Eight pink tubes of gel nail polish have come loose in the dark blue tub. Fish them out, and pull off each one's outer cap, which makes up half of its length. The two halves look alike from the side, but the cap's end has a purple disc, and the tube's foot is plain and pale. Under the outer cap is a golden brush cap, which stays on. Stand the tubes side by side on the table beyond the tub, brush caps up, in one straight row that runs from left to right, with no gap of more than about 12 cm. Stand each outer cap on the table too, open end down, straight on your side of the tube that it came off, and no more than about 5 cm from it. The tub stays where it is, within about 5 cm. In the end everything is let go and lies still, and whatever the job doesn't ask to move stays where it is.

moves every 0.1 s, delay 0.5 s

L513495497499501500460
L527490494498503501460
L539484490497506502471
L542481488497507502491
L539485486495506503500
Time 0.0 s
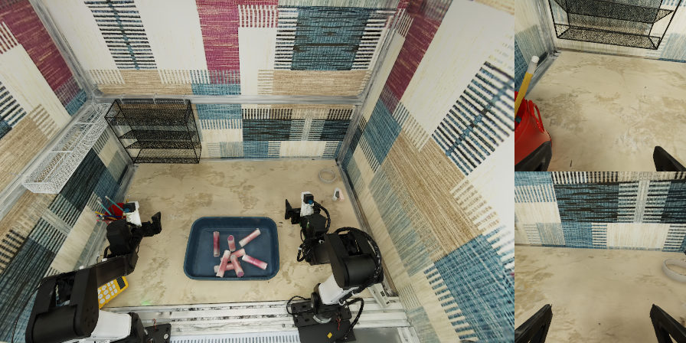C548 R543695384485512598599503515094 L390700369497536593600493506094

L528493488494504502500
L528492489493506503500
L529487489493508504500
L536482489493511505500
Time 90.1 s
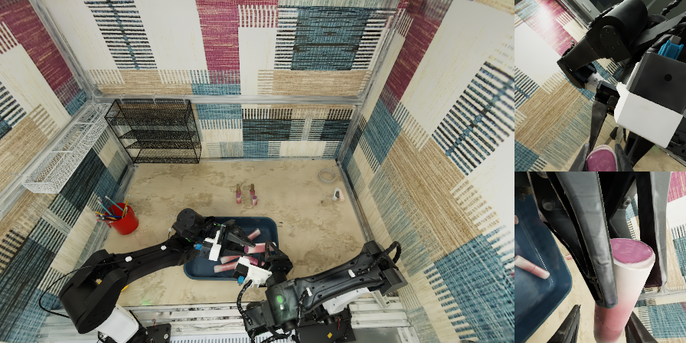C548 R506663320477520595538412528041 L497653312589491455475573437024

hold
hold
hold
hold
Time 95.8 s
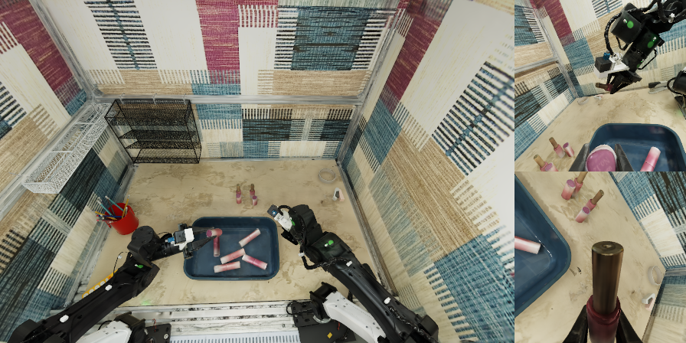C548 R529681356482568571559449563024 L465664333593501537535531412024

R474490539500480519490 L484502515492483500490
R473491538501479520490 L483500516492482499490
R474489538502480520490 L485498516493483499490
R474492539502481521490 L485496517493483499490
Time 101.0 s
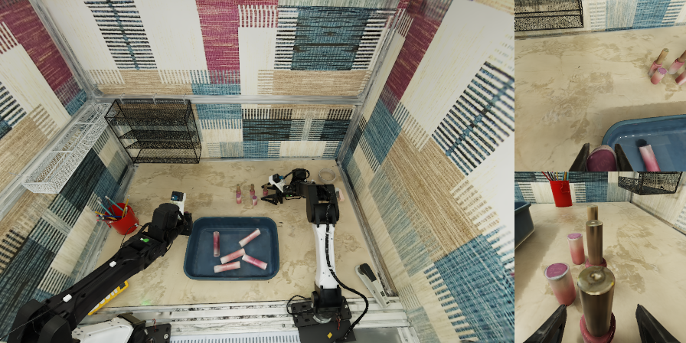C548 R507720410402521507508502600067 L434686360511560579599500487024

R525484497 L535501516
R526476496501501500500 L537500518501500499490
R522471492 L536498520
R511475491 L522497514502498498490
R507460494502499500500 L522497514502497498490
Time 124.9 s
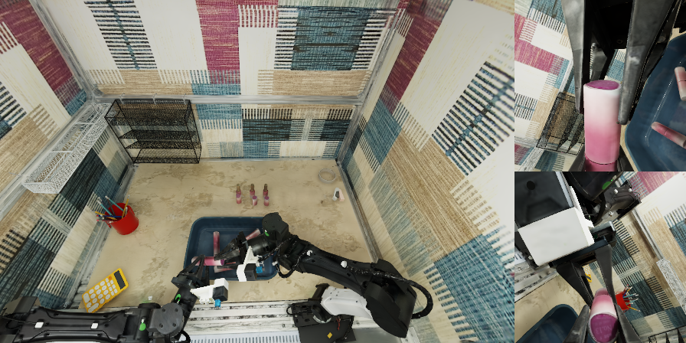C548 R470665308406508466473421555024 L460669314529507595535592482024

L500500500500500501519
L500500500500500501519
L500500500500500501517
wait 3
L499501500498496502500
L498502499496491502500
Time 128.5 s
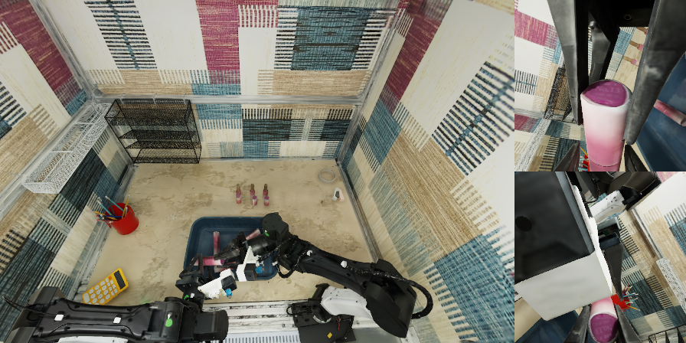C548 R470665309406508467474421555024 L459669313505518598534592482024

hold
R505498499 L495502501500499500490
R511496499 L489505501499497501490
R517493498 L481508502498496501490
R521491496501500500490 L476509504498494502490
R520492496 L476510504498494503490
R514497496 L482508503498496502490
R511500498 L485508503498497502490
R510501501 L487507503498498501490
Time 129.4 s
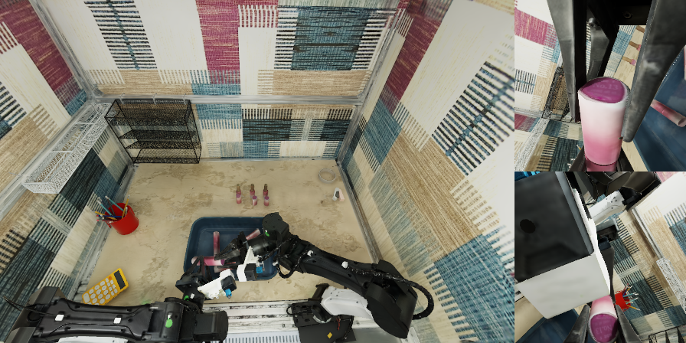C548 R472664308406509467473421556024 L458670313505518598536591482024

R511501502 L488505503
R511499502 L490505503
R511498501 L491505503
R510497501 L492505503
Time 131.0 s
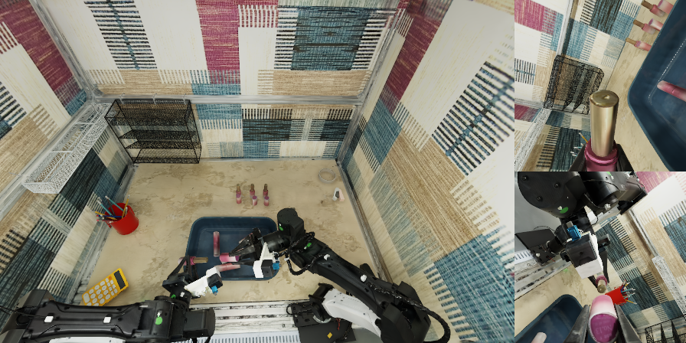C548 R481661310406509468474421556024 L447673315499519598534592482024

R504502509496506498490 L500500505498500497490
R507505517491513496490 L500501510496501495490
R511509524487518493490 L500502518493503491490
R511515526482521491490 L504502523491505488490
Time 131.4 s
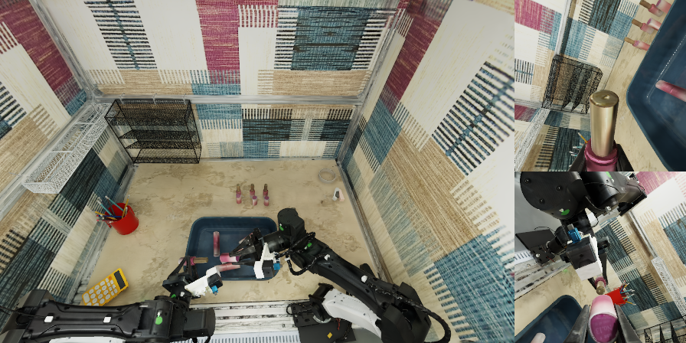C548 R481661309406508467474421555024 L447674315499520598534592481024

R512523528479522489490 L510502531488509485490
R512527529476523488490 L517502536487512483490
R512527530476524488490 L520502539486516482490
R512527529476524489490 L523501539486519481490
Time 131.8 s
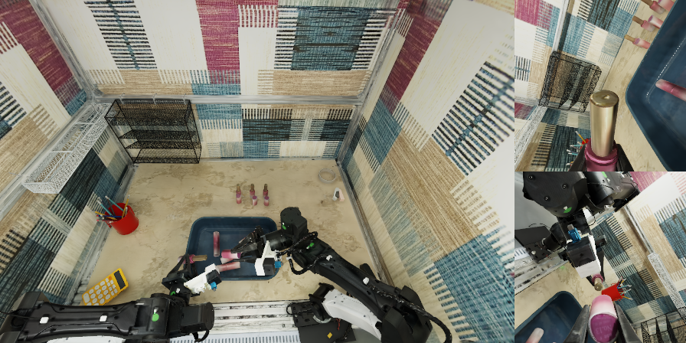C548 R483659313403508475479421558024 L445675317498524597539590479024

R513527529477524489490 L526500538487521480490
R514527530477525490490 L529496539488523478490
R514526530477525490490 L533491541490524476490
R514523530478525490490 L533487543492525475490
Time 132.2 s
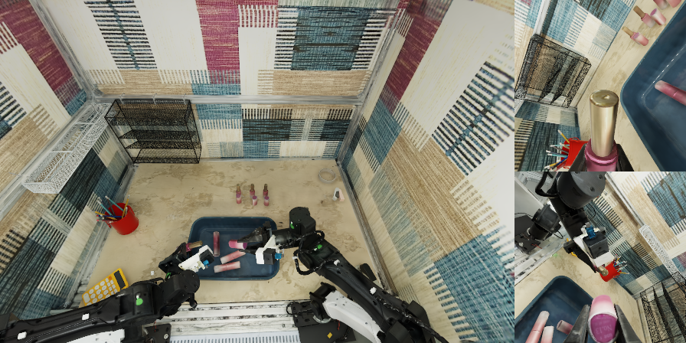C548 R487661321401512495488433573024 L441677329500538593552579467024

R511518522483519493490 L533483530497522480490
R511513522485518494490 L533483530498522481490
R512512524485519494490 L533482533499522480490
R510510521487517494490 L527482534501519483490
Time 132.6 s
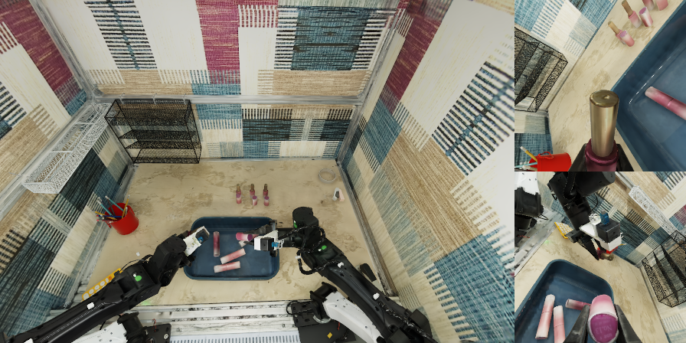C548 R491666329403521513500448585024 L440684342514555583560562449024

R510511522487517494490 L526484537501519482490
R511513523486518494490 L528484537502520482490
R510513521487517494490 L527482536503519483490
R511512522487518494490 L525484538504518483490
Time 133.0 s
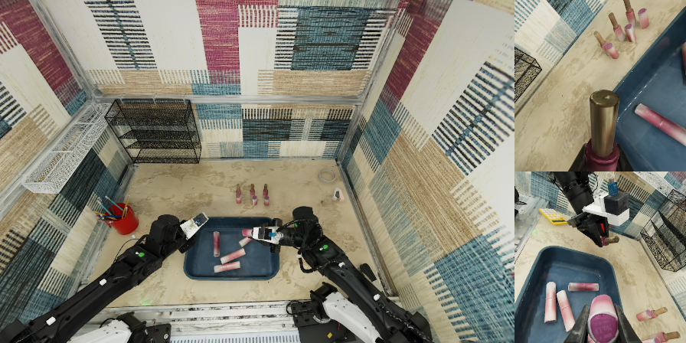C548 R495670335408530526513460591024 L444686352533561572562543435024

R512512522486518494490 L527484538504520482490
R511511521487518495490 L527485538505519483490
R512512522487518495490 L526488539505519483490
R512513521487519494490 L527489538506519482490
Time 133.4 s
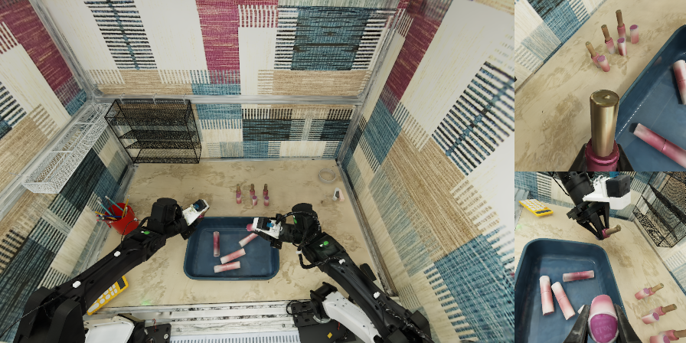C548 R497672341415539536524469592024 L447689364548561563561528426024

R512511521487518495490 L526488537506518482490
R513511521487518494490 L525491538506518482490
R513512521487519494490 L525492537506518481490
R512512520488518495490 L524492535507517481490
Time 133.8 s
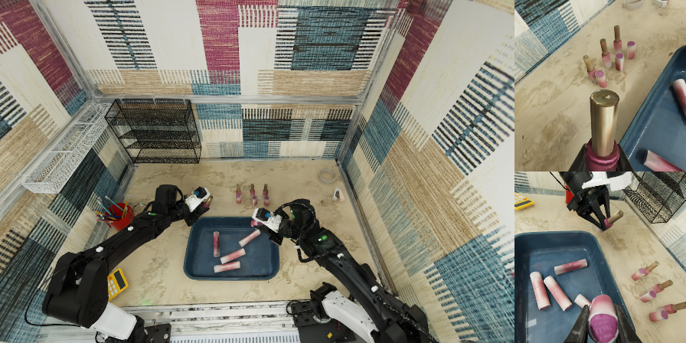C548 R500674346423547543536478590024 L451692375563557553555515418024

R513512520488518495490 L524497533506516481490
R513512520488518494490 L525501531506516481490
R513511520488518494490 L525502531507516481490
R514511520488519494490 L524510524507514483490
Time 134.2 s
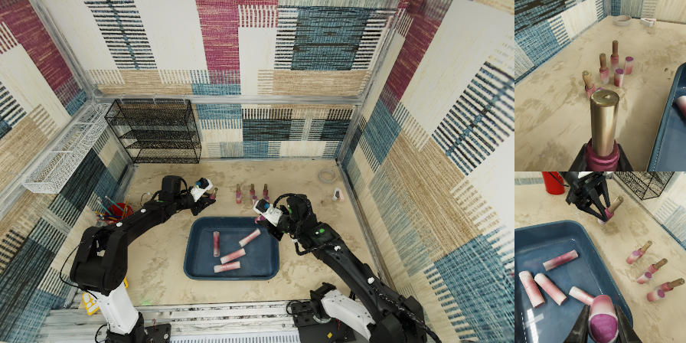C548 R503677352433556548549485586024 L457695388576547544547506412024

R515513520487520494490 L524516517507512484490
R514513519488518494490 L522515511507511487490
R515514521487520494490 L521518507508509489490
R516514521486521493490 L521517504509509491490
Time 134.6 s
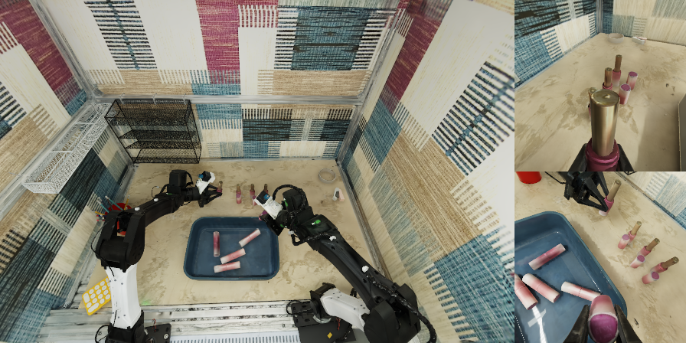C548 R506679357443565551561491579024 L463700399587535536539498408024

R514512517489518494490 L519510501510508493490
R515512515489518494490 L518510499509507494490
R515513513489517494490 L516508498509507495490
R513512513490515494490 L514506499509506496490
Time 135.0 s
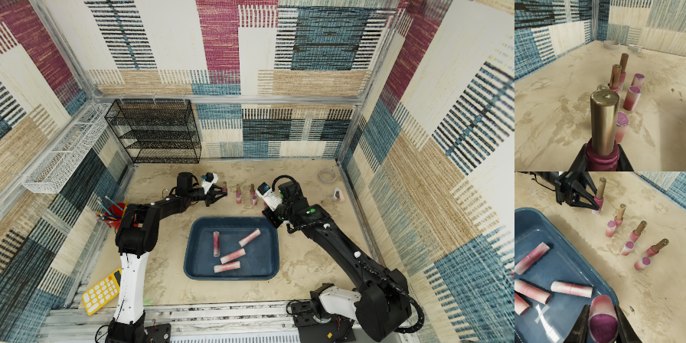C548 R509681363455573551572496569024 L466712405592525531534492406024

R510510509493511496490 L513507498508506497490
R508509503495507497490 L511510496506506498490
R506507501497505498490 L511511495505506498490
R504505502498504498490 L510511494503505498490
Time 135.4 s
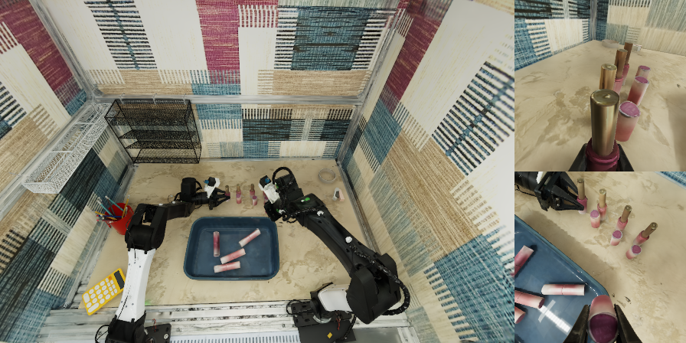C548 R512683368466581548581500558024 L468719406593521530532492406024

R503504502499503498490 L510511493502504499490
R502504503499503498490 L509511493501504499540
R502504502 L509511493501504499540
R501503501 L509511493501504499537
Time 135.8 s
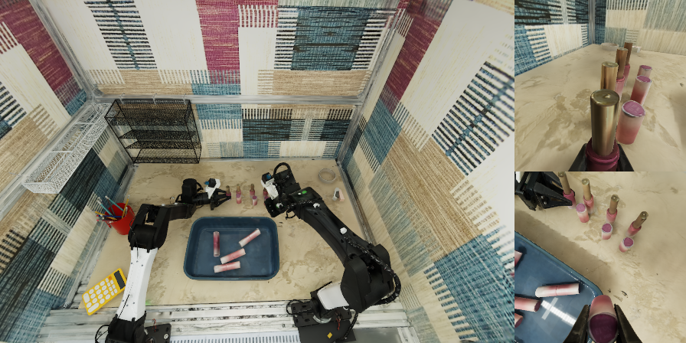C548 R513684370471584546585501552024 L469719407594518530531496405024

L509508493502504500507
L508504494502504500500
L506504495501503500500
L503504497
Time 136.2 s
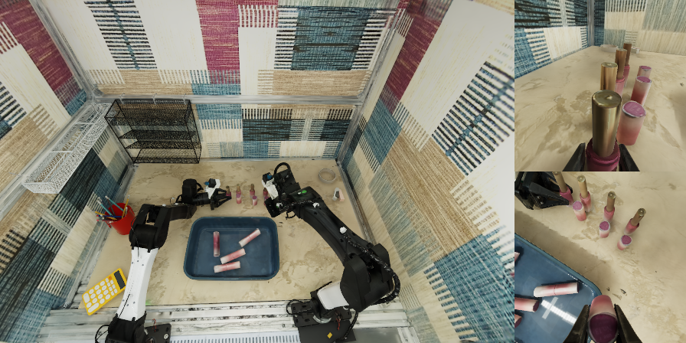C548 R514685370473585546586500550024 L469720407594517530531497405062

L501504498
L499502501
L497501504
L495499506
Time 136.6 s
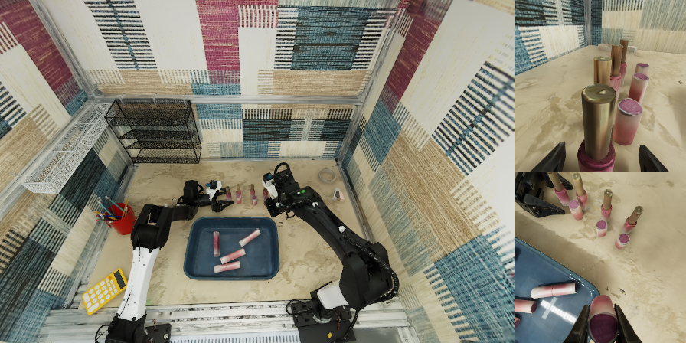C548 R514685370474585546587500549024 L471721405595516528528498404068

L493498507
L491497508
L490497508
L492497506
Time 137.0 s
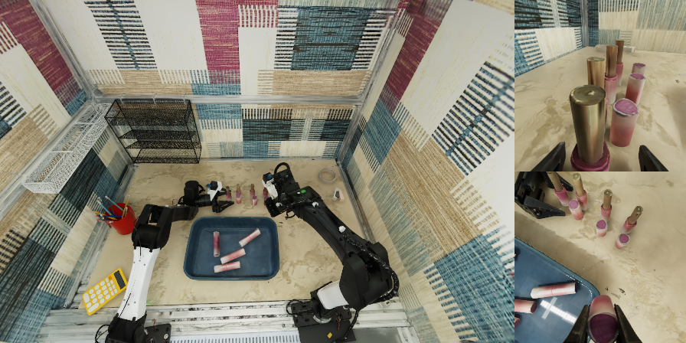C548 R515685370474585546587500549024 L472721405595515526527500404068

L492497505
L492497505
L491497505
L492497505
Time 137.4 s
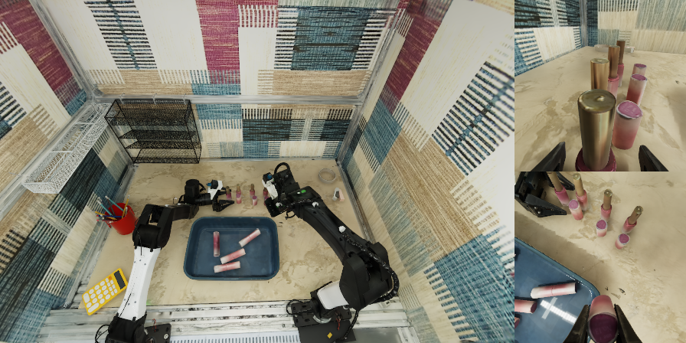C548 R515685370474585546587500549024 L472721406596516525526498403068

L495498503
L498498502
L501498501
L501497501
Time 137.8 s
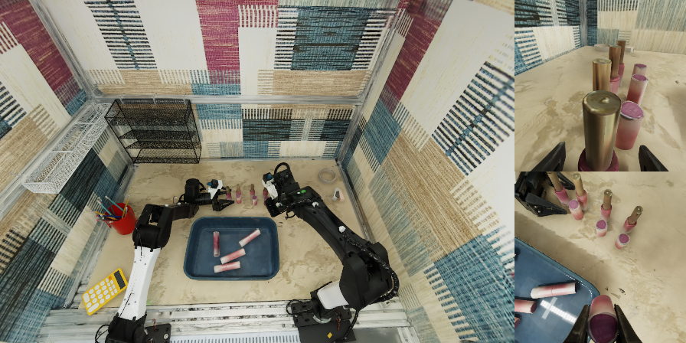C548 R515685370474585546587500549024 L472721407596516525526498403068

L501498500
L501498500
L501498500
L501498501
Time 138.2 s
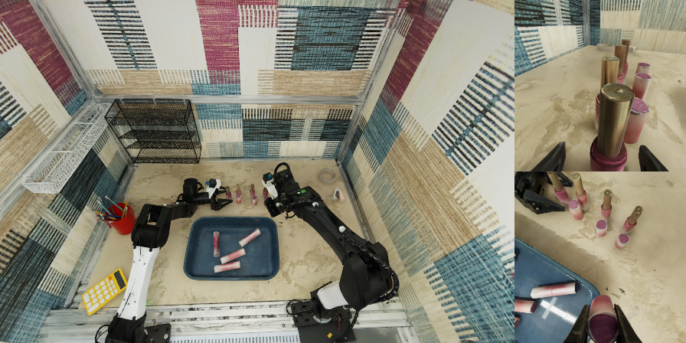C548 R515685370474585546587500549024 L470721408595516526527497404068

L500498501
L500498501
L500498501
L500498501
R488501505500501500490 L488494496
R477501509500502500490 L477489491
R464501515501503501490 L469480486499500502500
R459500518502504501490 L463469485499500503500
R459499521503506502490 L465460485500502504500
R472496518503506502490 L479464487502503502500
R471496518503507502490 L485466485501504502500
R468496519503507502490 L485472483499504503500
R460498521503507501490 L483471482497504504500
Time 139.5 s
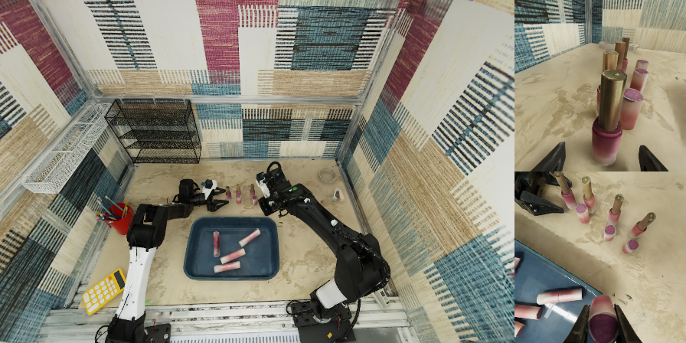C548 R506687372474586544586500550024 L462720406594519528530495405068

R471500514502505501490 L486473485498503503500
R473502514501506500490 L485468487499503503500
R472502516501507500490 L487465486500503504500
R462501520502507500490 L487461485500503505500
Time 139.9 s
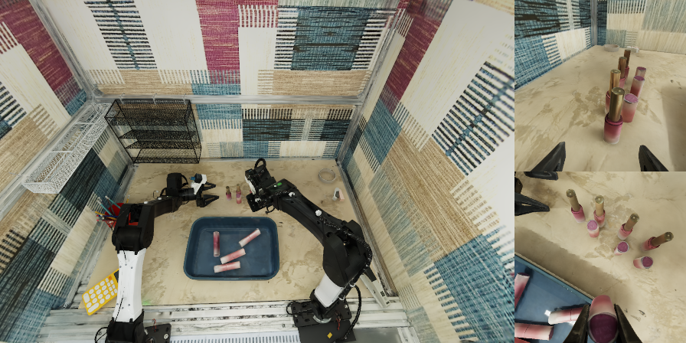C548 R495687378475585547588500547024 L454710405593522529530497405068

R472504512501505500490 L490465487501503503500
R477513511500505499490 L492467484500502506465
R480520514500505499490 L493471479498501509465
R474524520501505499490 L493471474497500512481
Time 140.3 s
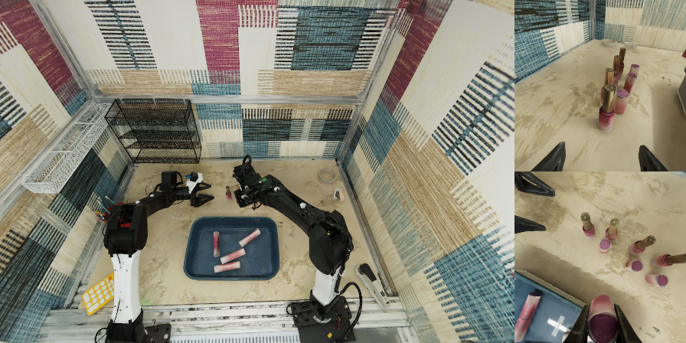C548 R485687383476584548590500544024 L449706402592528527530494405068

R476533519500504499490 L495473479499501510500
R481537519501503500490 L498478484500501507500
R487532518502503501490 L500486489500501504500
R489532519503503502490 L501491489499501503500
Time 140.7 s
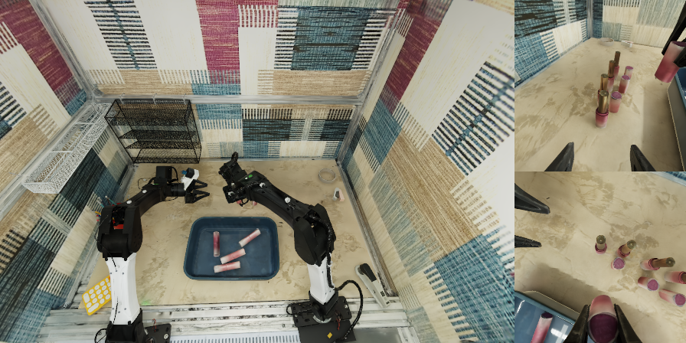C548 R475689388477584550591500542024 L446699399591534525529494404034

R491536519504503502490 L501490490500501503500
R494538516503502502490 L502487490501501503500
R497541511 L503485490502501503500
R500536508 L504483489502501503500
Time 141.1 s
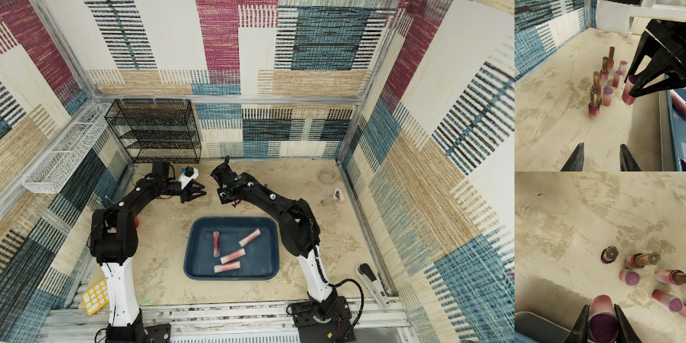C548 R469701392480586547591499541024 L445695395587542525530495405034

R500529507 L505484488502501503500
R500519506 L506487487501502503500
R500513505 L507490486500502502500
R501510503501501500514 L507492486499502502500
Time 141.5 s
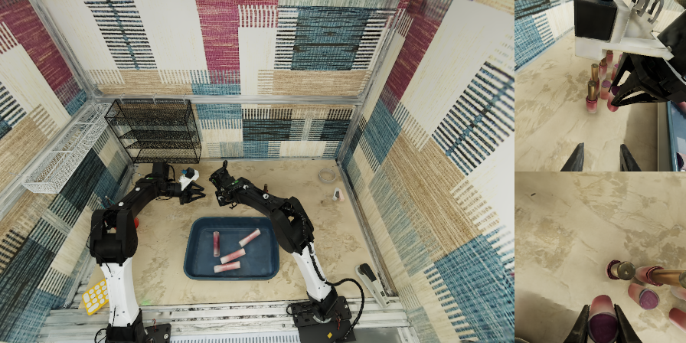C548 R467711395479585549591499540024 L444696393585546524531494405034

R503511502501501499513 L506491485499502502500
R505499498500501499512 L506490485499502503500
R507486494 L506489485500502503500
R508470490501500499500 L506490486
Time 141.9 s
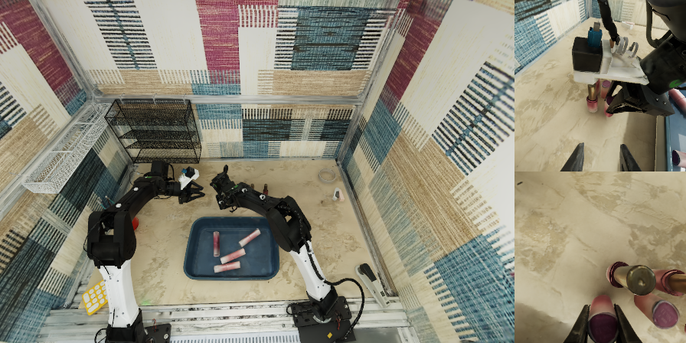C548 R466715396478584550592500540024 L444694392584549525531496405034

R509455487 L506491486500502502500
R510441487503499500500 L506492487
R508446490504499501500 L506492488
R511449488506495501508 L511493479498501506500
